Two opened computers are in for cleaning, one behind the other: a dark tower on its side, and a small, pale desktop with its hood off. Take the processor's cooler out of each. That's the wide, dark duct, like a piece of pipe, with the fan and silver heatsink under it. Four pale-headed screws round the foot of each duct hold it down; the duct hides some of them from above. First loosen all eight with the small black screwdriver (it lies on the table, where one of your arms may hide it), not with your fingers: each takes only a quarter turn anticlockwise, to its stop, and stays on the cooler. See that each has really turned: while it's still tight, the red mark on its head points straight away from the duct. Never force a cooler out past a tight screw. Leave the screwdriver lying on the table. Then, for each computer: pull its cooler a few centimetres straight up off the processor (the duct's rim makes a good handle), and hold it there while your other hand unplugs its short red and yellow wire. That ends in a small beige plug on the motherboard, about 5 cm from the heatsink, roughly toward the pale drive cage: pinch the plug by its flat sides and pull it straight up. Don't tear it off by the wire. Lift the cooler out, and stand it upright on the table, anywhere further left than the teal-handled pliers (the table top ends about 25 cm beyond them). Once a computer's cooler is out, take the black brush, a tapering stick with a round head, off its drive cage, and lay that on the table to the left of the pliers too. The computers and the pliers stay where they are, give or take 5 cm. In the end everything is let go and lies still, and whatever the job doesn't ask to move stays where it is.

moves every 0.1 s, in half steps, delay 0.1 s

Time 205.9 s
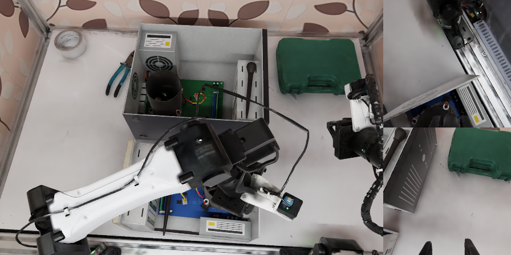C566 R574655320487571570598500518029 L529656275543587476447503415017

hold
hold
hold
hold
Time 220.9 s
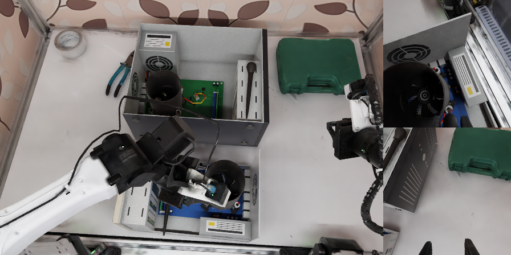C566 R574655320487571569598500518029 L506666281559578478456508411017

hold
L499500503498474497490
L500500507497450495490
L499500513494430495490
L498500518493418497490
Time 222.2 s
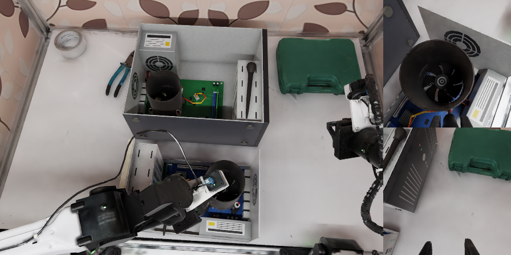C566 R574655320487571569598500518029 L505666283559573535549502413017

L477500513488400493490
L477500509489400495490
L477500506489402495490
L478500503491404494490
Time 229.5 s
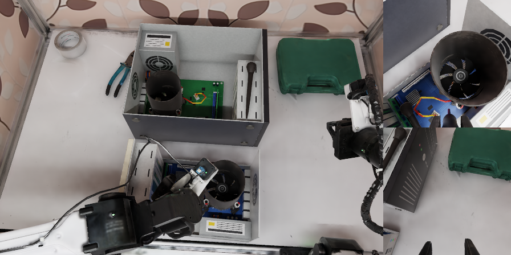C566 R574655320487571569598500518029 L501667286548575545568501427017

L503498498495436489490
L497492507495420489490
L496488508497410488490
L494490509498406489490
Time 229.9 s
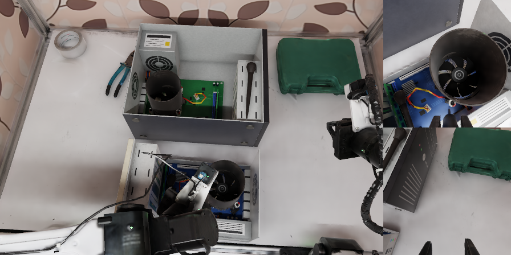C566 R574655320487571569598500518029 L502667284535576555587496450017

L488494508499406491490
L483498507500406493490
L482498505500408493490
L482500505502432496490
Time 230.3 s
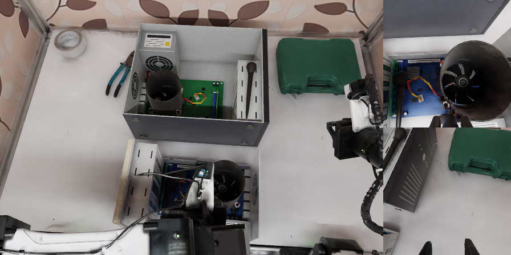C566 R574655320487571569598500518029 L503667284513578562599490492017

L481500504504458502490
L478490503505478504490
L486478505506488505490
L493472505508492504490
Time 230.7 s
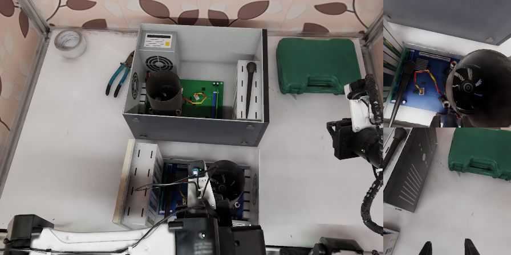C566 R574655320487571569598500518029 L501666284504578562599488508017

L493472505507494507490
L491476501507496510490
L489480498507498510490
L489488498507498510490
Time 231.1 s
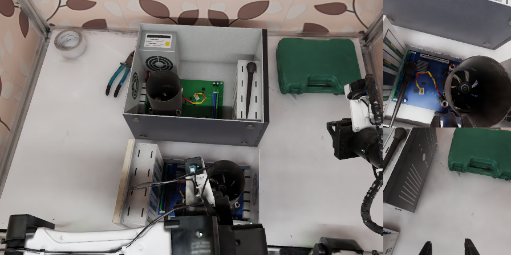C566 R574655320487571569598500518029 L501661284504578562599487510017

L492496498507498510490
L497496499507498507490
L500496500506498505490
L500496500506498505490
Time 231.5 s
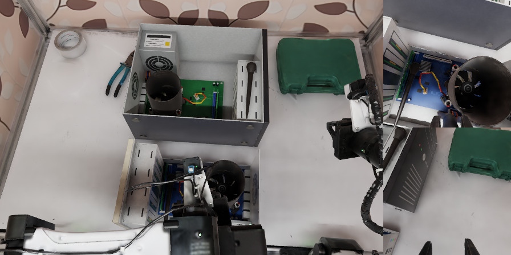C566 R574655320487571569598500518029 L500661284503578562599488510017

L500498500506500505490
L500500500506500505490
L498502501503500505490
hold
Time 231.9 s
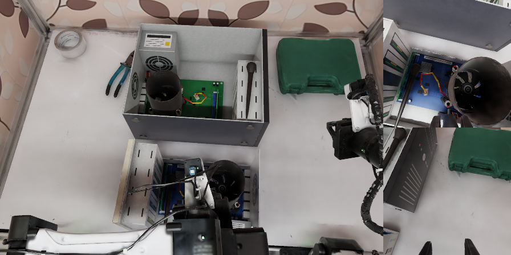C566 R574655320487571569598500518029 L500660284501577564599490510017

hold
hold
hold
hold
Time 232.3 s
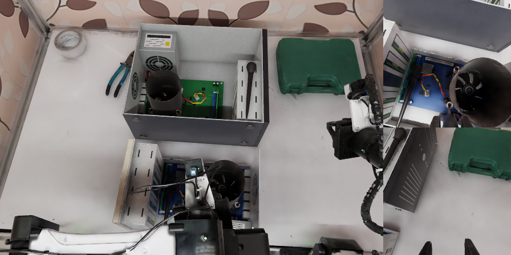C566 R574655320487571569598500518029 L500660284501576565599491510017

L503498505503516501490
L506498508506532501490
L508498512508546502490
L511490512509554499490
L517488510507542495490
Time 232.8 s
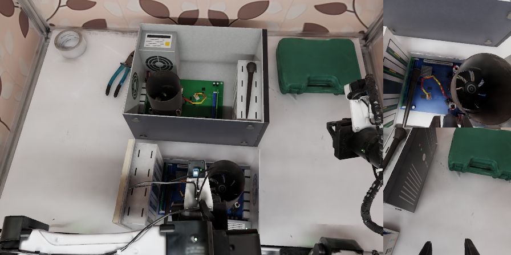C566 R574655320487571569598500518029 L500662284509575565600494493017

L518494509507526495490
L517504508502514496490
L511510505502508496490
L506508505
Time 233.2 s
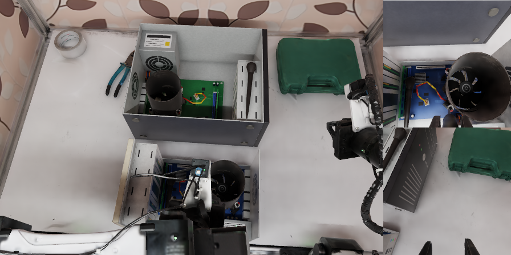C566 R574655320487571569598500518029 L501662285515574566598495483017

L503504505
L503498505
L501498504
L501498504
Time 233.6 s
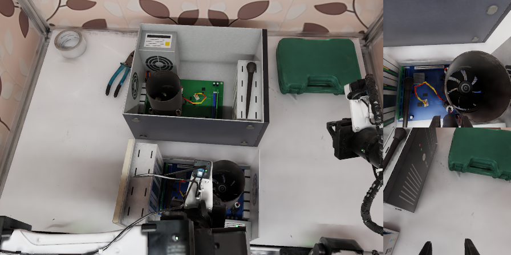C566 R574655320487571569598500518029 L502662285516574566598495482017

L501498504
L499496506
L499494503
L501496502
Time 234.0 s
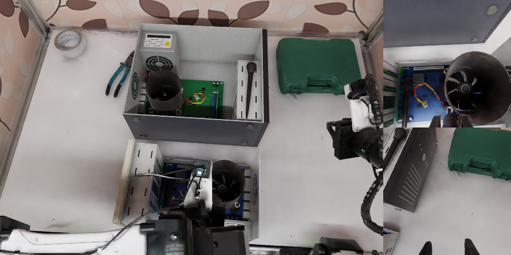C566 R574655320487571569598500518029 L502662286517573566598494481017

hold
hold
hold
hold
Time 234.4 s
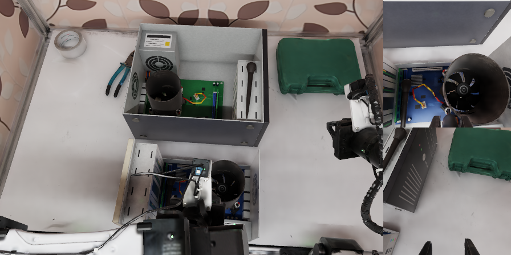C566 R574655320487571569598500518029 L502662286518573566598493481017

L500500500496500505490
L500498500495500506490
L500498500493500505490
L504498495493500505490
L505504494493502505490
L505504494495502503490
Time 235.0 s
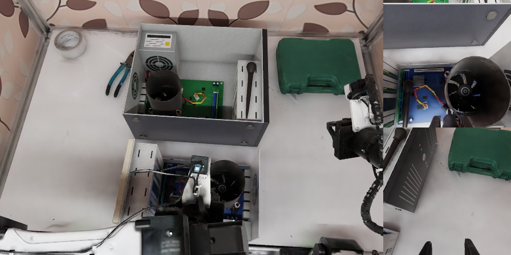C566 R574655320487571569598500518029 L501661287517574566598493482017

L507506493
L505506494
L507506495
L505504497
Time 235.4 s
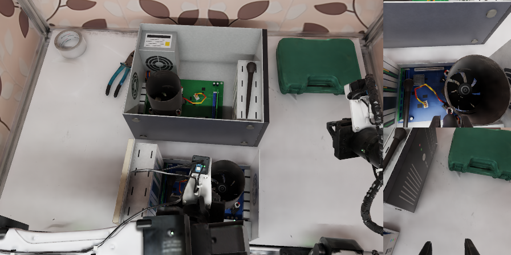C566 R574655320487571569598500518029 L502661286517575564598494482017

L503502498
hold
hold
hold
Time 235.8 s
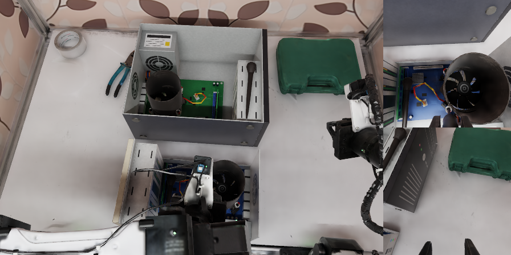C566 R574655320487571569598500518029 L502662286517575564598494481017

hold
L497506499
L497510499501500497490
L496516498501500494490
L492522498
L492518498501500494490
L494512499502500492490
L494512499501500494490
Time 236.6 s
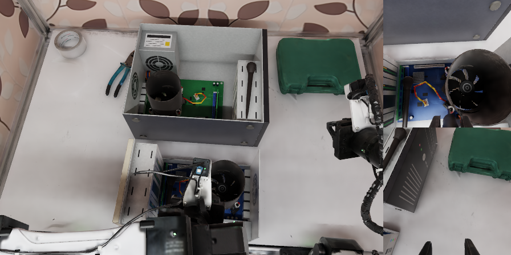C566 R574655320487571569598500518029 L501664286517575564598494481017

L497512499
L499512498
L499512498
L499512498
L499512498
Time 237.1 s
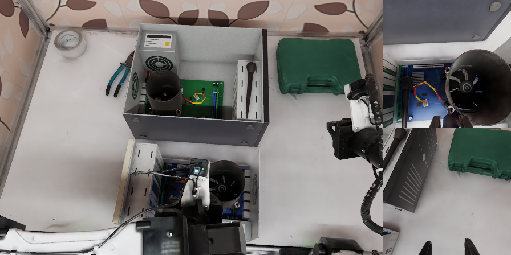C566 R574655320487571569598500518029 L501664286518575564598493481017

L500512500
L500510500
L500510500
L500510500
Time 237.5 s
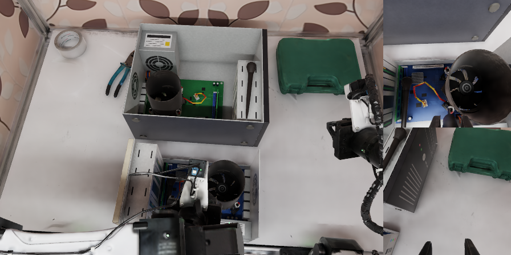C566 R574655320487571569598500518029 L501664286519574565598492481017

L502510499
L502510499
L500510500
L502510499
L504504499499520503490
L507498500502542506490
L509498499505562507490
L512498499504574509490
L512498497507580510490
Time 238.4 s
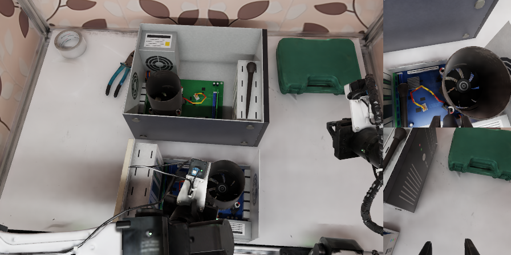C566 R574655320487571569598500518029 L501664286533573560591492460017

L514498495508584512490
L514502493509584513490
L513506491511582512490
L504510492507536510490
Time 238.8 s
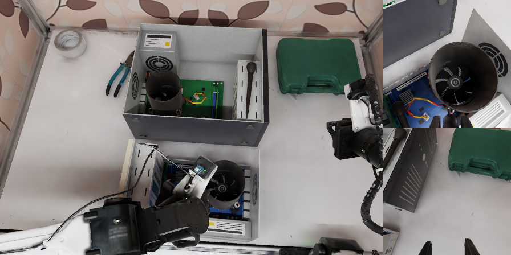C566 R574655320487571569598500518029 L503664286551573546571495430017

L495514493502492506490
L488514493498456504490
L480512499494434502490
L473500504493420497490
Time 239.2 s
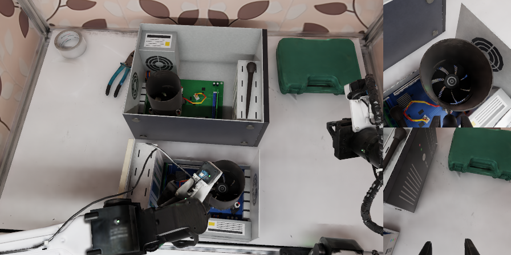C566 R574655320487571569598500518029 L503666285546572551576497435017

L472502502491412497490
L473502499489410495490
L473502496488410493490
L475502495488410493490
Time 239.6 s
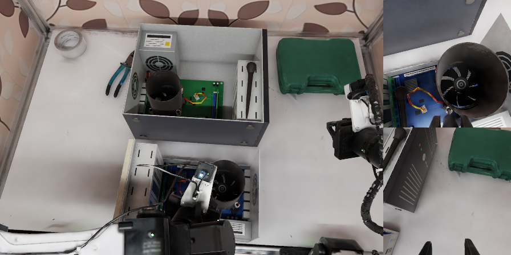C566 R574655320487571569598500518029 L502666285524573564595495471017

L480502492489410491490
L483502492490434492490
L484502491493458493490
L486492493495476493490
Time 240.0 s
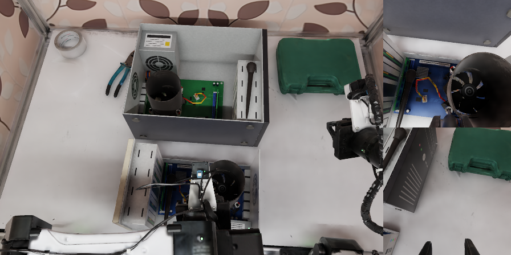C566 R574655320487571569598500518029 L501666285504575566600492504017

L492482496495486496490
L495472496494492499490
L495464496496496501490
L491462494
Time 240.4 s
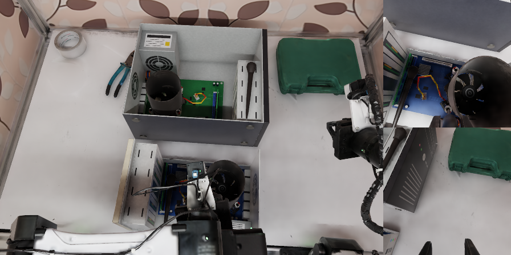C566 R574655320487571569598500518029 L501664285503575566599489509017

L486464493
L484474494
L485480496
L488486496
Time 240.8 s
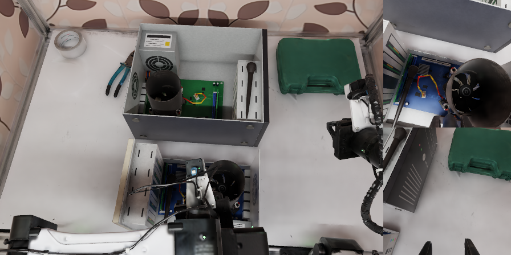C566 R574655320487571569598500518029 L501661285502576565599489509017

L488486496
L491486497
L491486497
L493488497
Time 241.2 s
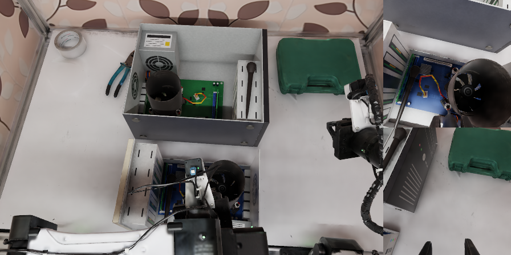C566 R574655320487571569598500518029 L500660285502576565599490510017

L493494497
L496498498
hold
hold
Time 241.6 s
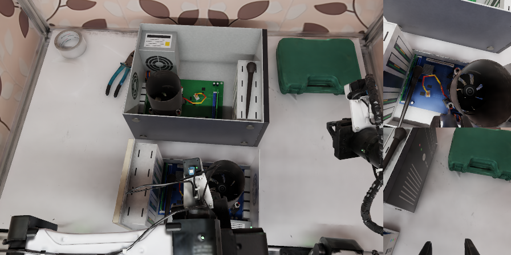C566 R574655320487571569598500518029 L499659284500576565599491510017

hold
hold
L504506502502510499490
L508510504503518501490
L506512505503522501490
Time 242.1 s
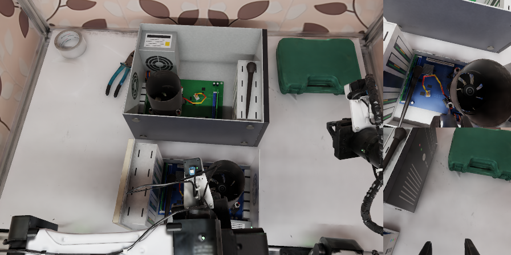C566 R574655320487571569598500518029 L500661284501576565599492508017

L507506507503526498490
L508500509505530494490
L508498509505528494490
L510494508504520495490
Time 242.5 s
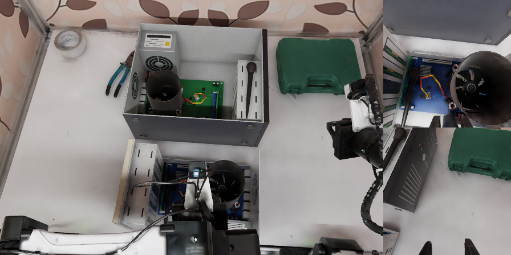C566 R574655320487571569598500518029 L500664284508576565600494495017

L512490507503512493490
L507492507503506493490
L503492508501504494490
L498494508
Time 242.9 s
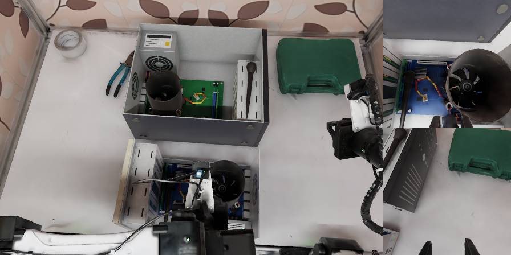C566 R574655320487571569598500518029 L502663284511575565599493490017

L497494507
L498494504
hold
hold
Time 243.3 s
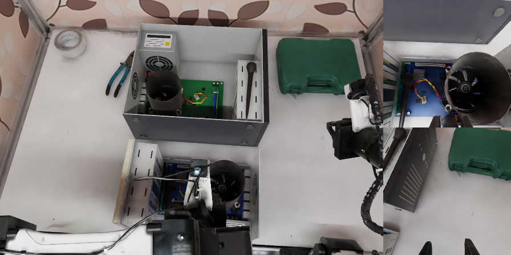C566 R574655320487571569598500518029 L501662285513575565599492489017

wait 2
L499502503
L499504506
L499508506
L499512503
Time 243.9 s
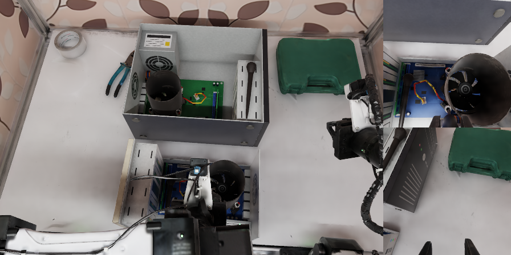C566 R574655320487571569598500518029 L501663286513575565599492490017

L502512499
L502510499
L502510499
L501512497
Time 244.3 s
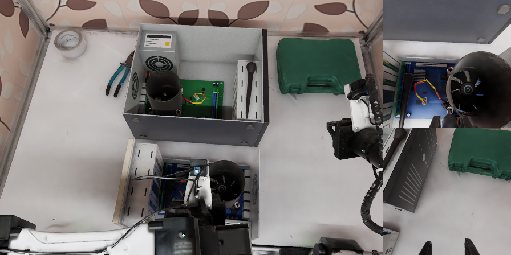C566 R574655320487571569598500518029 L501665286513575565599492490017

L501514497
L501510497
L501508497
L501508497
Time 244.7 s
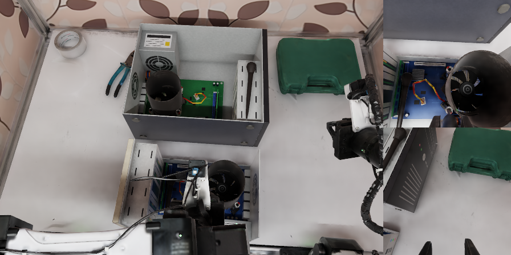C566 R574655320487571569598500518029 L501666286514575565599491490017

L501508497
L501510497
L501510497
L499508498
L499510498
L500508500
L500508500
L500508500
L500508500
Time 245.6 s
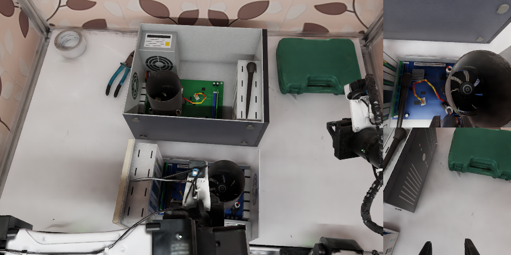C566 R574655320487571569598500518029 L501666286514574565599491489017

L500508500
L502502499502524503490
L504498499505548507490
L504498499506568508490
L512496499507580510490
L512500499506584513490
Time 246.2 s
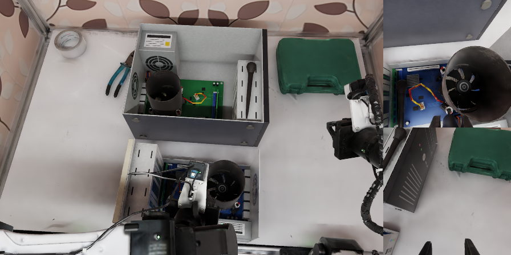C566 R574655320487571569598500518029 L501666286531572562593490466017

L513504498510588515490
L505506497506540513490
L498508497502494511490
L489510495498454508490
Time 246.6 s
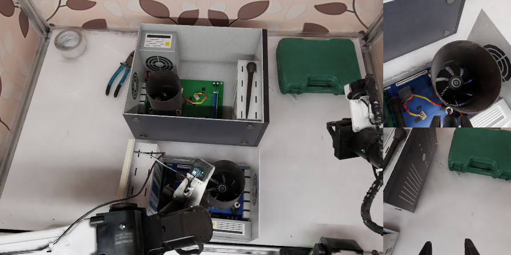C566 R574655320487571569598500518029 L502666285543572555583492444017

L482510498493430505490
L479510497490416500490
L477510494488410496490
L480512492487408495490
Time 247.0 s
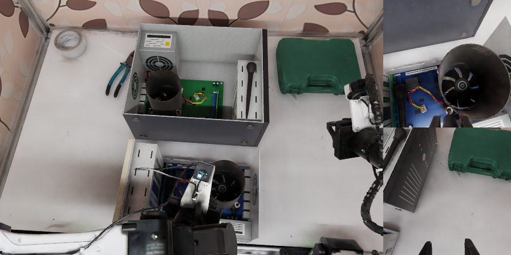C566 R574655320487571569598500518029 L502666285521573565597494475017

L483512490487406492490
L484512491487430492490
L487512492490456492490
L490502492492476491490
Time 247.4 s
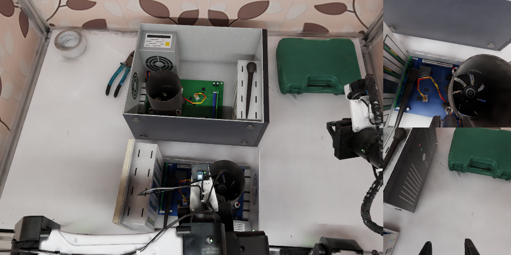C566 R574655320487571569598500518029 L501666285499574567599492510017

L497494492491486494490
L500484493492492498490
L500476493492496498490
L497470492492498498490
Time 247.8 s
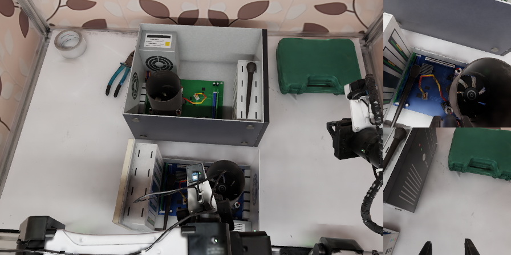C566 R574655320487571569598500518029 L501665285497574567599491515017

L493464490493498497490
L493470493495498496490
L494474495
L493478497
